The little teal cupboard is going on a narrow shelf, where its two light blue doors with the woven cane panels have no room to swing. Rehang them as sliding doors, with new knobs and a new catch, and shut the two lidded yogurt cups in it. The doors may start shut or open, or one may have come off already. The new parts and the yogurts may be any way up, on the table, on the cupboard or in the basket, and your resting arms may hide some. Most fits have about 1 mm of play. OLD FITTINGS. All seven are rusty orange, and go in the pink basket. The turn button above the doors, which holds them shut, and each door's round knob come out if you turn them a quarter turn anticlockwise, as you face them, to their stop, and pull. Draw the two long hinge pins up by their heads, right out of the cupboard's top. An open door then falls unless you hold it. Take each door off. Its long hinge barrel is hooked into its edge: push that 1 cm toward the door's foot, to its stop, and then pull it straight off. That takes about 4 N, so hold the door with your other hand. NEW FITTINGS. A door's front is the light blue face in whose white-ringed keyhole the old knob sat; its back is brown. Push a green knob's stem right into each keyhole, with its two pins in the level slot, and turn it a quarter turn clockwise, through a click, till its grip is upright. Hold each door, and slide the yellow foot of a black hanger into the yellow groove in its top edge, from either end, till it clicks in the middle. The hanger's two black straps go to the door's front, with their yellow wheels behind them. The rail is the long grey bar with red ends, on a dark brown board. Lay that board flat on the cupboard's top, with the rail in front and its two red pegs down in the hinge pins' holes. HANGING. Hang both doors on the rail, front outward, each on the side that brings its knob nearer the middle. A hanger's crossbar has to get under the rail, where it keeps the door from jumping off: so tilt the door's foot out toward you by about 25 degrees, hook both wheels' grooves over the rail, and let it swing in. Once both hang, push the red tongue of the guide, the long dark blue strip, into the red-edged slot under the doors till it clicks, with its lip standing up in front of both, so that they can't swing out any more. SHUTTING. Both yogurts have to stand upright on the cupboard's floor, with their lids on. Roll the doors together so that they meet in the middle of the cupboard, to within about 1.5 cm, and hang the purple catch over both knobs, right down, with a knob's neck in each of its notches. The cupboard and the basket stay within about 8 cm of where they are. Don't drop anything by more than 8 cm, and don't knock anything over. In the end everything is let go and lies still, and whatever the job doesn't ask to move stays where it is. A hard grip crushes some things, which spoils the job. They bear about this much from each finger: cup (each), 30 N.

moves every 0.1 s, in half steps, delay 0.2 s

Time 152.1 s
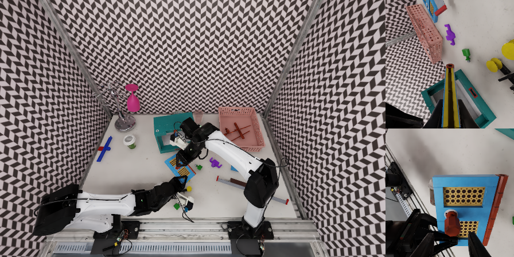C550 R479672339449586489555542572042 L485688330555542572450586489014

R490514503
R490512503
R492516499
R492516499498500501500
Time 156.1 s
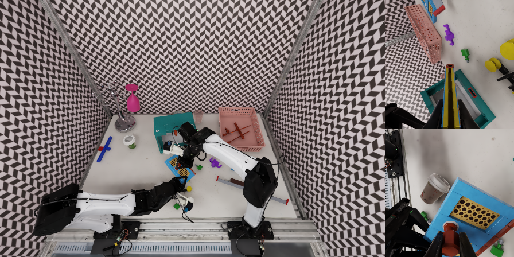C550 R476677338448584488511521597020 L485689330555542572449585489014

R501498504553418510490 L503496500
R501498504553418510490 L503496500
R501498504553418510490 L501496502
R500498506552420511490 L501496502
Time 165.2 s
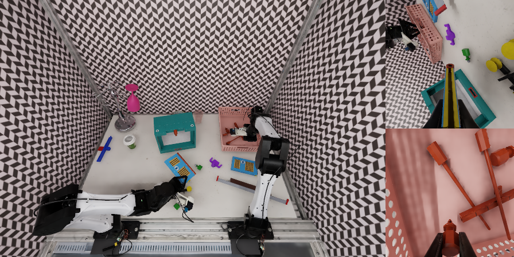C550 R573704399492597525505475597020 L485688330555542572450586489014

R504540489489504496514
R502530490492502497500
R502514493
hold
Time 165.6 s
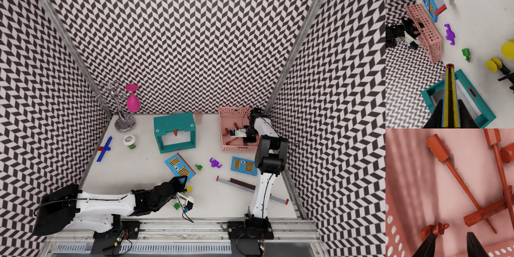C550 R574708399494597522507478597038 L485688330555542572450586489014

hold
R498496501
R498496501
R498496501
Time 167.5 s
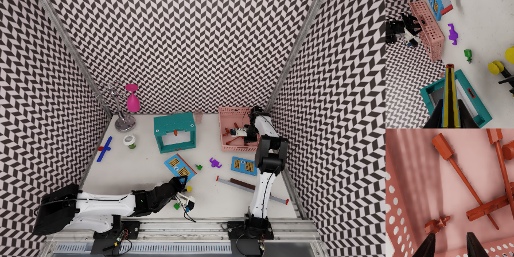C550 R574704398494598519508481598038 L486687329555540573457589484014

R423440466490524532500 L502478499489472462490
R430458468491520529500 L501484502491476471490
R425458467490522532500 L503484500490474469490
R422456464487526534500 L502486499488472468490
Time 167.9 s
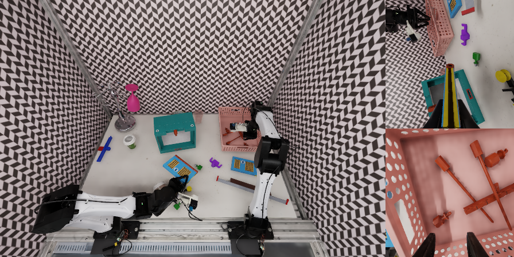C550 R569695396488598516517486598038 L487682328555533577475594478014

R415456459483532538500 L503486495487470464490
R409456455478532539500 L503486495486468459490
R409458452474534541500 L500486497486468459490
R412462449471534540500 L499486496485466458490
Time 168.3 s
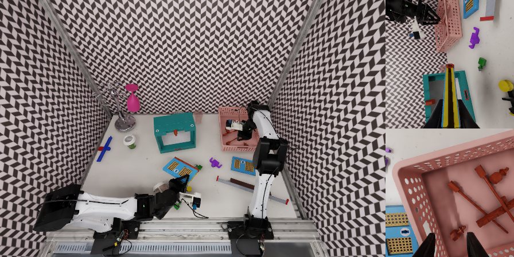C550 R559692392476596512530495595038 L489678326552528581494595471014

R416462448467534539500 L499484496486466459490
R418462447466534537500 L499486496486466459490
R419464445465534536500 L496492495486466462490
R421464444465534536500 L493498495486466465490
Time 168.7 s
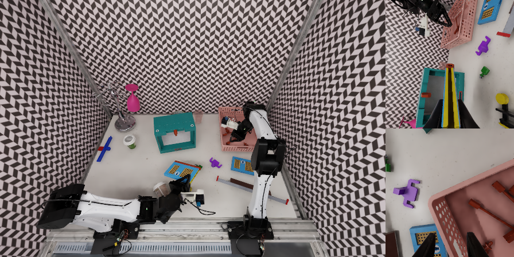C550 R547689386462592505544514589038 L491673325547522585519592465014

R425464443463532534500 L495498494487468469490
R428462446462532532500 L499498493488472471490
R429464448461530531500 L495506497491478484490
R430466446458530531500 L490516501496484495490
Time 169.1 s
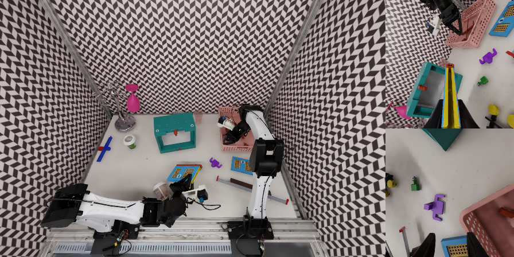C550 R537687380450586496554535576038 L493668323541519589544582463014

R431466443455530528500 L486524502500488506490
R432464445455530528500 L488526502501492510490
R433462444454528526500 L490526501502494512490
R435462445454528523500 L492528499500494513490
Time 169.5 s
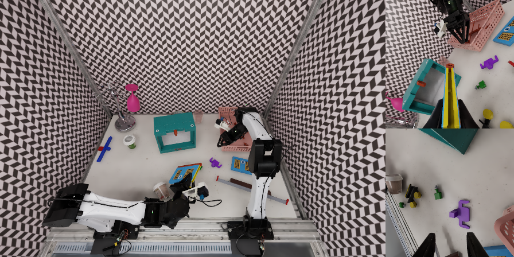C550 R529685373439578487559555559038 L494666323538517591553576463014

R436462444453526522500 L493524498500496513490
R436464444453526522500 L494518500501498510490
R438464443450526522500 L496508501
R439462444449526520500
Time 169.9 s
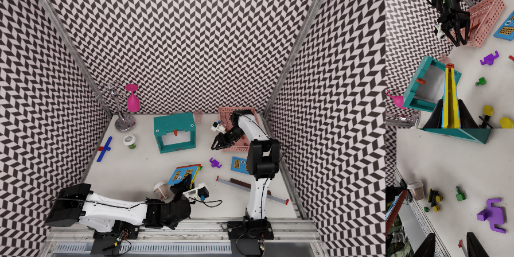C550 R520684366431569479560571537038 L493669323536519592551578464014

R439462447450524519500
R439462447449524517500
R440462446448522516500
R442462447448522516500
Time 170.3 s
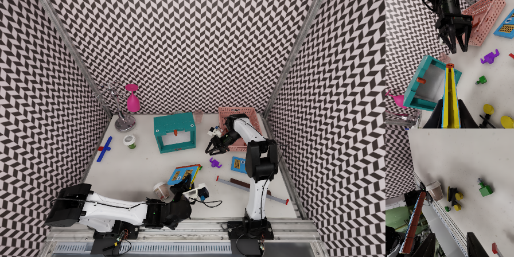C550 R512682359424559472558580512038 L493669323535519592550579464014

R443462452452520515496
R448464458458518512500
R456464467465516511500
R469468479478512511500
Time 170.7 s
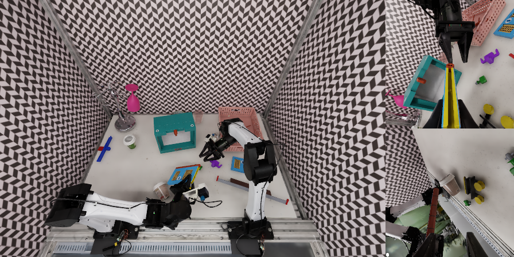C550 R504681351420548465555582485036 L493669323535519592550579464014

R476472484482510510500
R479476484487508509500
R477478480488504508500
R479478478488504508500
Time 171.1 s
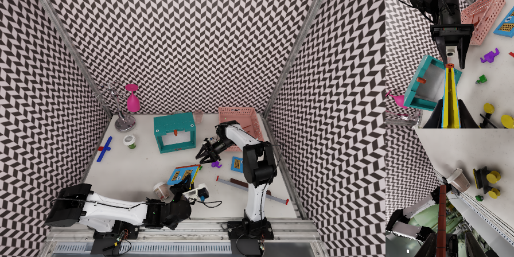C550 R500679347417542463553580472035 L492670323535519592549579465014

R480478480489504509500
R483478480489504509500
R482478482491502508500
R485478486495502507500
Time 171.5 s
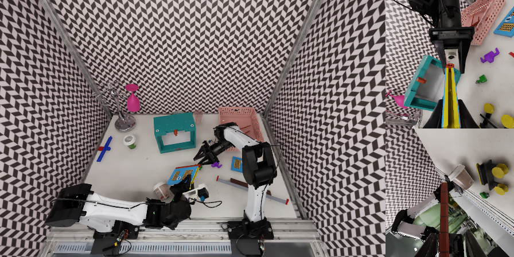C550 R497679345416539462552578466035 L492670323535519592550579465014

R489480491498502507500
R494480492499502508500
R495480494501502507500
R496482493501502507500
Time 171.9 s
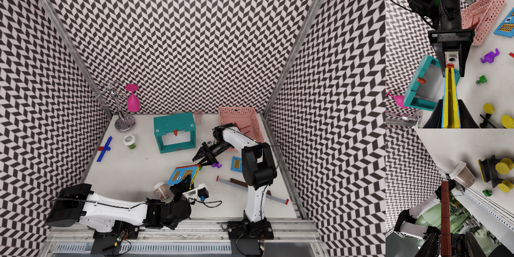C550 R496678344416538461552577463035 L492670323535519592550579465014

R496482493501500507500
R495484494501500507500
R496488495
R497494497
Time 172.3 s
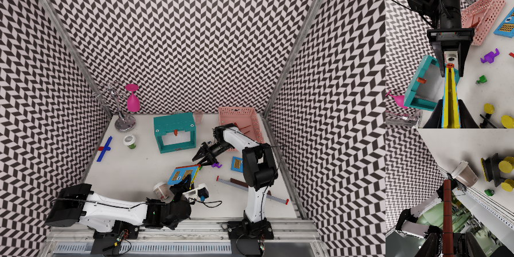C550 R496677343415537462550578462035 L492670323535519592550579465014

R500496497
hold
hold
hold
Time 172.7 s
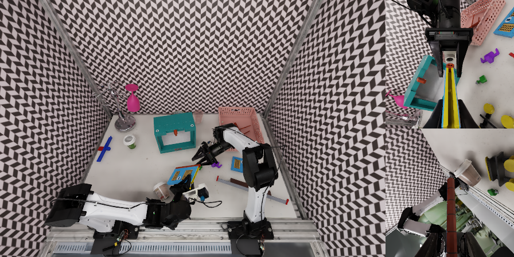C550 R495676343414535462549579463035 L492670323535519592550579465014

hold
hold
hold
R490504498
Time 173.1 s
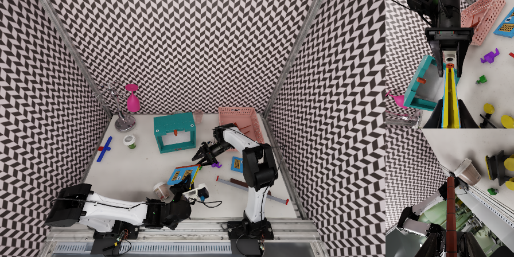C550 R495676343415535461549579463035 L492670323535519592550579465014

R482508497
R474512494
R473514496
R476512502
R482508507
R485508505
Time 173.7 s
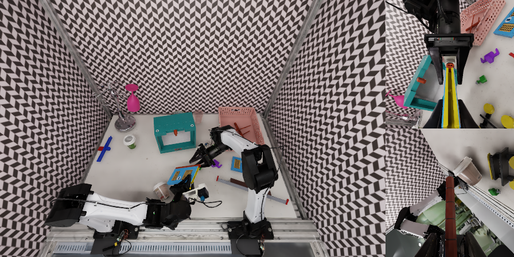C550 R492677341415535460550579463035 L492670323535519592550579465014

R486508502
R485510497
R485510497
R487508500
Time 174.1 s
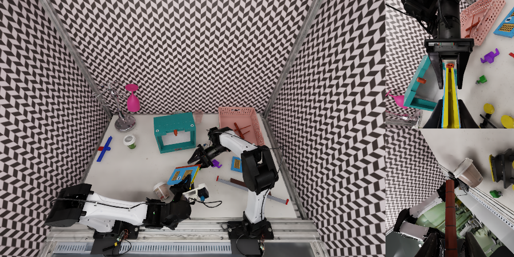C550 R490678340415535460550578463035 L492670323535519592550579465014

R491504505
R494502508
R495502507
R497502505
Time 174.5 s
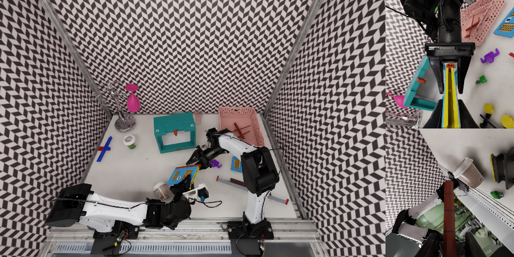C550 R489679339415535461550578463035 L492670323535519592550579465014

R497502505
R497502503
hold
hold
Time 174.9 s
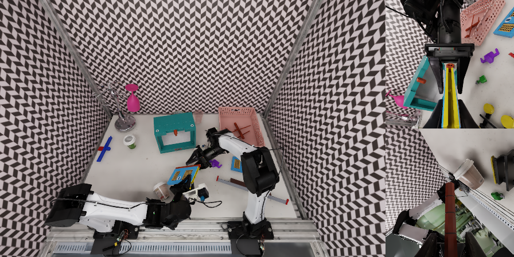C550 R488679340415535461549579463035 L493670323535519592550579465014

hold
hold
hold
R500500500500500500495
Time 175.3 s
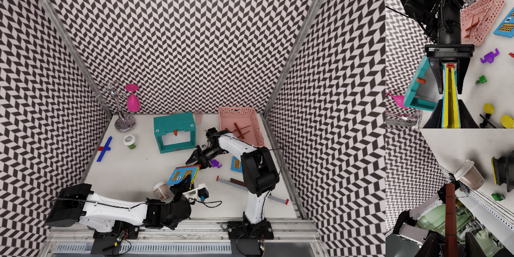C550 R488679340415535462549579463035 L493670323535519592550579464014

R500500500500500500495
R500500500500500500494
R500500500500500500494
R500500500500500500494
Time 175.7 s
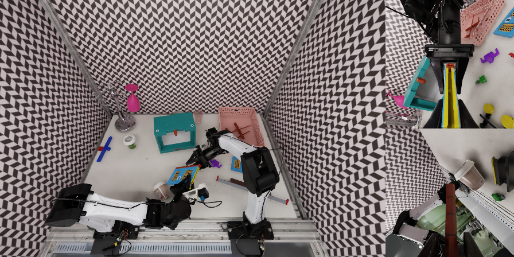C550 R488679340415535462549579463030 L493670323535519592550579464014

R500500500500500500494
R500500500500500500494
R500500500500500500494
R500500500500500500494
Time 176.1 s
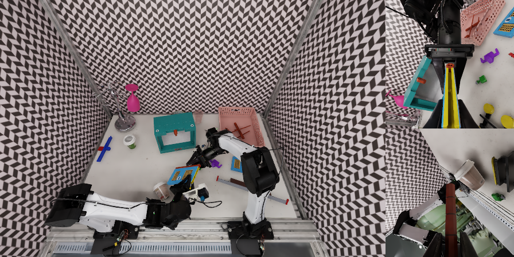C550 R488679340415535462549579463021 L493670323535519592550579464014

R500500500500500500494
R500500500500500500494
R500500500500500500495
R500500500500500500495
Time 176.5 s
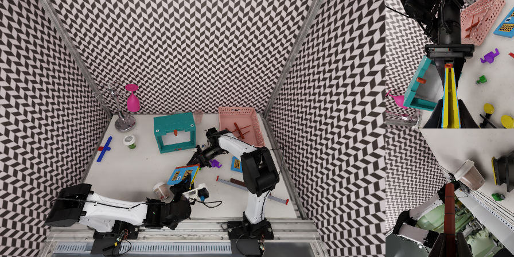C550 R488679340415535462549579463014 L493670323535519592550579465014

R500500500500500500495
R500500500500500500507
hold
hold
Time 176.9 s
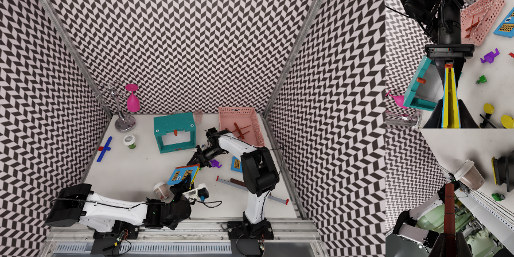C550 R488679340415535462549579463014 L493670323535519592550579465014

hold
R497508503502500499500 L513486494498504491490
R493516504505498496500 L526474488497510484490
R492520506507498496500 L537464484496512480490
R491526508509498495500 L544454481495516473490
R491528508509498495500 L549446477495518470490
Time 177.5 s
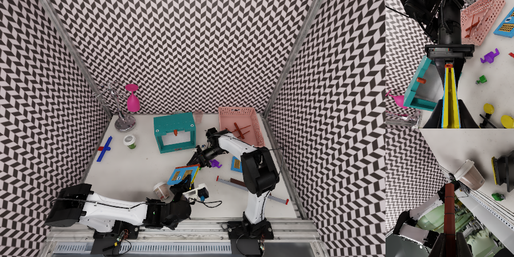C550 R488679340414535462549579462014 L492670323535519592550579465014

R492532506509496492500 L554440474494520465490
R492524509508498494500 L550446476495518470490
R491522508506498495500 L550446478495516473490
R492522506506498495500 L544452481495514475490
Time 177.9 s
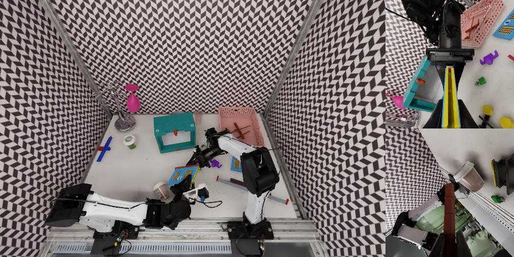C550 R487680340415535462549579463014 L493669323536519591551578464014

R494520505506498495500 L541458483497512479490
R495520504506498495500 L540460485497512479490
R495518504505498496500 L535464486497510481490
R494514505 L531466490497508484490
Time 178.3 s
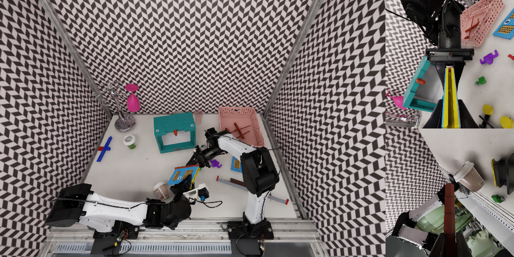C550 R487680340415535462549579463014 L493669323536519591550579464014

R494512505 L531468490497508484490
R495512504 L528470489498506486490
R495510504503498497500 L525472492500506487490
R495510504 L525472492498506488490
R495510504 L526472491497506487490
R495510504 L525472492500506487490
R495510504 L525472492498506486490
R495510504 L526472491498506486490
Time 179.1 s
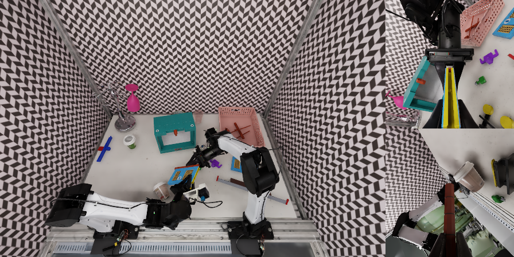C550 R487680340415535462549579463014 L493669323536519591550579464014

R495510504 L526472491498506486490
R497510503 L525472492498506486490
R497510503 L523472490498506486490
R497510503 L523472490498506486490
R497510503 L522472492498506486490
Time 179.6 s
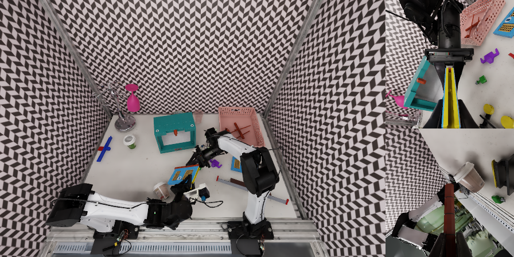C550 R487680340415536462549579463014 L493669323535519592549580465014

R498510501 L522472492497506484490
R498510501 L521472490497508484490
R498510501 L521472490499508483490
R498510501 L521474490499508483490
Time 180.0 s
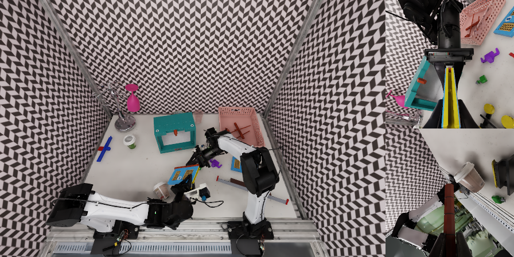C550 R487680340414535462549579463014 L493669323534520592549580465014

R498510501 L521474490499508483490
R498510501 L521474490499508483490
R498510501 L521474490499508483490
R498510501 L521474490499508483490
R498510501 L521474490499508483490
R501512510503500497490 L517482489498506488490
R503514519503504497490 L511488488499504493490
R505514525506504498490 L507490486500504494490
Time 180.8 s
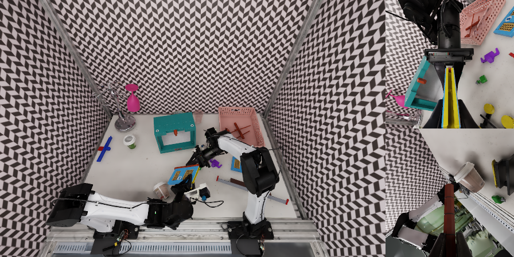C550 R487680340414535462549579463014 L493669323534520592549580465014

R509516532509504498490 L503490485500502497490
R510516533509504498490 L500492484
R510516536509504498490 L495494485502500499490
R509516535509504498490 L494496484
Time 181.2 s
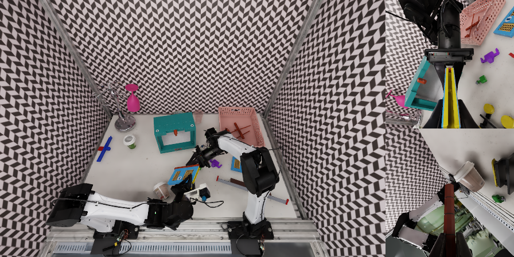C550 R487680340415535462549579462014 L493669323534519592549580465014

R510516536507504499490 L490498482501500502490
R511516535507504499490 L492496481
R513516536507504499490 L490496479
R513512536506504500490 L490494479
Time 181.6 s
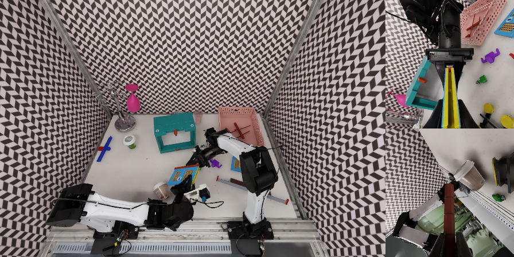C550 R487680340415535461550578462014 L493669322533519592550580466014

R513510539507504502490 L489492478
R513510539508506501490 L490494482
R513510536508506501490 L491494487
R510508533508506501490 L492492491
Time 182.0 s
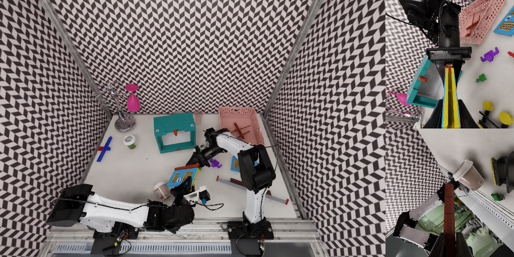C550 R487681341416535459550577461014 L493669320533519593549580466014

R509508532508504501490 L492492491
R509508532507504502490 L492494491
R506508526507504502490 L494494492
R507502505 L481506508502494506490
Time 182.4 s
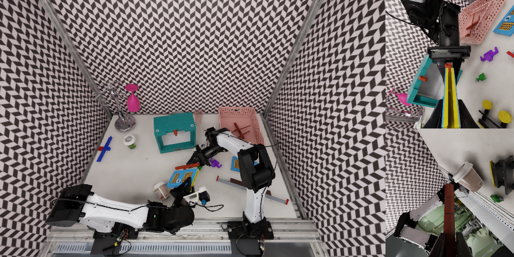C550 R487681343415535461550579463014 L494668318535519592549579465014

R505496490 L474522519503490513490
R502494487494500500490 L475526516503490516490
R502494487494500500490 L476526515503490516490
R502494487494500500490 L479524513503492513490
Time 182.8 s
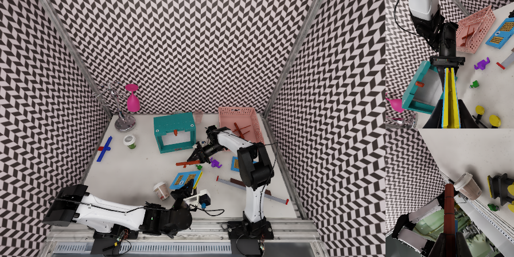C550 R488683347414536464548581466014 L495665316540518590552576461014

R502494487494500500490 L484518509503494510490
R502494490 L491512505502496506490
R500492494 L497504503
R500492497
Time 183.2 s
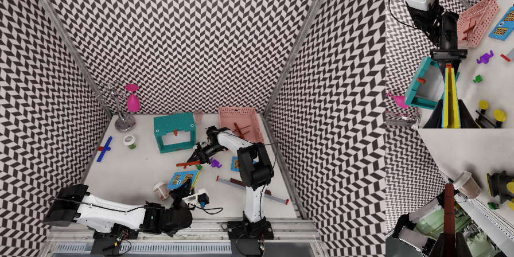C550 R488683346414536463549579464014 L493668317537520591549579463014

R499492498
R499494498
hold
hold
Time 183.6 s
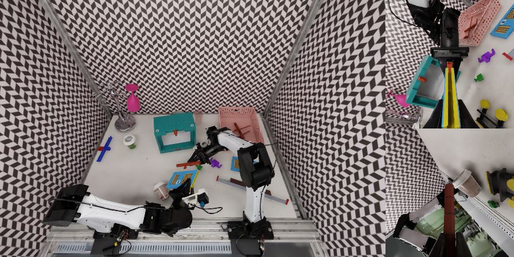C550 R488682345415536463549579464014 L492668318536519591549579464014

hold
hold
hold
hold
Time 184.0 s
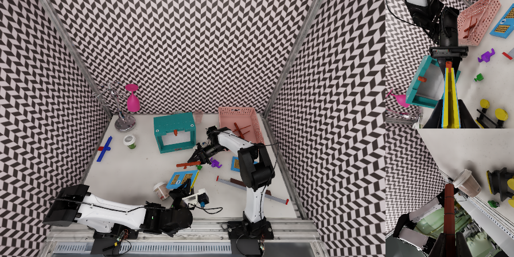C550 R489682345414536463549579464014 L492668318535519591549580464014

R524498516502502496490
R550494528505504490490
R570490545508506488490
R578492557511508482490
R574502550508504482490
R572510547506504479490
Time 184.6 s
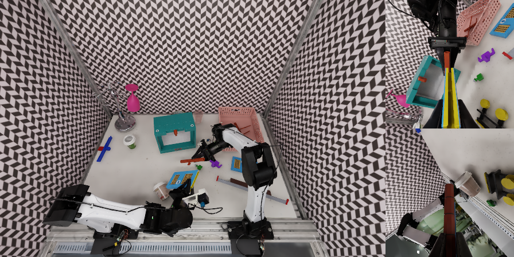C550 R495678350413538468548581465014 L492668318535519591549580464014

R574512547506504476490
R577508550508506475490
R555512534504504480490
R555512537504504480490
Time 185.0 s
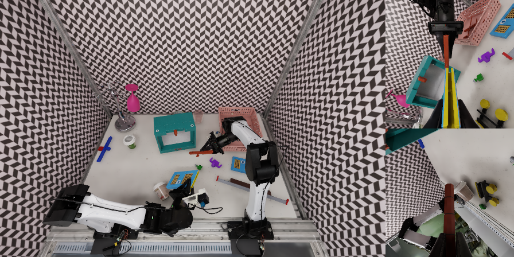C550 R506676359414545476551580468014 L492668318536519591549580464014

R559514542506506479490
R571508555512510477490
R560510543509508479490
R559510544509510479490
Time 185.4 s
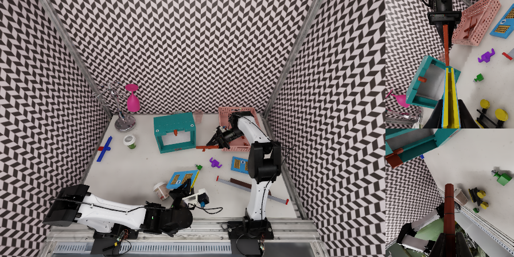C550 R514673366416551484554579470014 L492668318536519591549580464014

R560510549510512475490
R568506558515516474490
R578504570518522472490
R579504577521524469490
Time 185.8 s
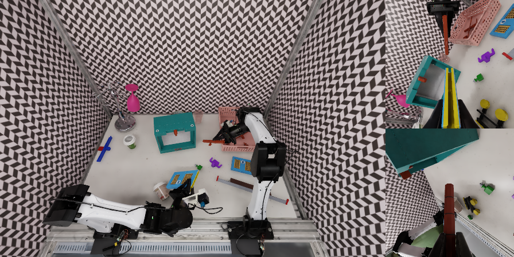C550 R522671372419558494557577473014 L492668318536519591549580464014

R563506567518520472490
R557508573524522469490
R556512578527526467490
R558512590533530464490
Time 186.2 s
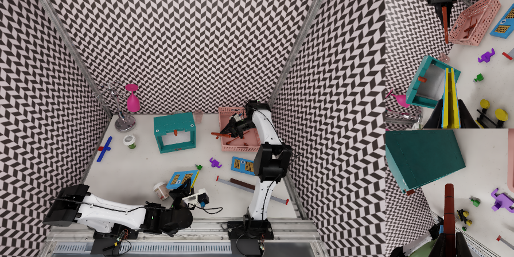C550 R531668381425566508562574475014 L492668318536519591549580464014

R559508597537534463490
R556510605538536462490
R554516612541538462490
R541512591532530470490
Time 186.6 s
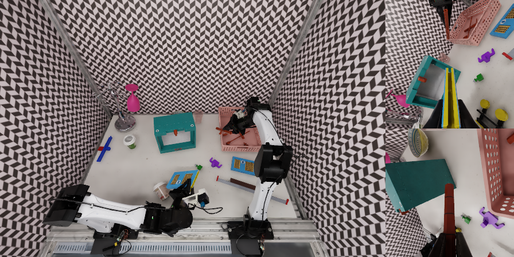C550 R537671391436573524569568476014 L492668318536519591549580464014

R537516595532528473490
R529514602533526471490
R526520601532524473490
R527534606528524474490
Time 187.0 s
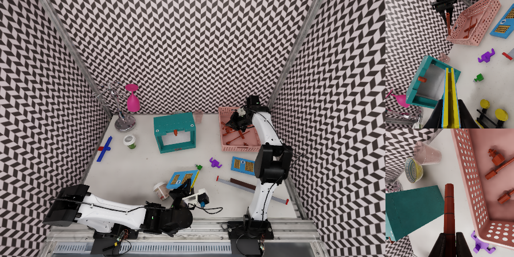C550 R542674401449576541574563475014 L492668318536519591549580464014

R530550612526526475490
R531558613522526476490
R529558614523524478490
R528552616523522478490
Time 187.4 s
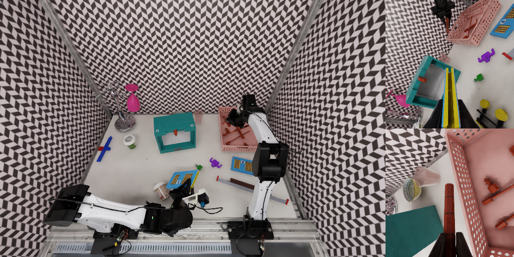C550 R544677413460575553577559476014 L492668318536519591549580464014

R528536616527522479490
R526532617528520481490
R525536613527518482490
R524536608525518484490
